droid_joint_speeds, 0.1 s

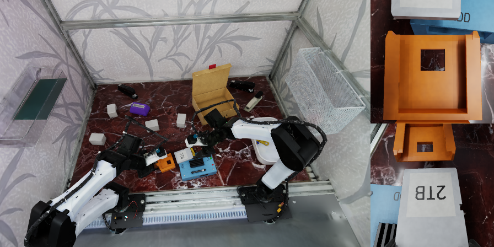R joints 36 90 47 -21 -43 -57, 188 -15 81, -16 74 -65, 97 24 2, 56. L joints -26 47 23 -40 24 41, 136 154 67, 17 -56 -81, -96 -28 -1, 22. Camera -199 32 872, 57 -2 -82, -6 -100 -2

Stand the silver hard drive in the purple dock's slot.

[-0.01, 0.02, 0.05, -0.07, -0.04, -0.05, 0.85, 0.00, 0.01, 0.00, 0.02, 0.00, 0.00, 1.00]
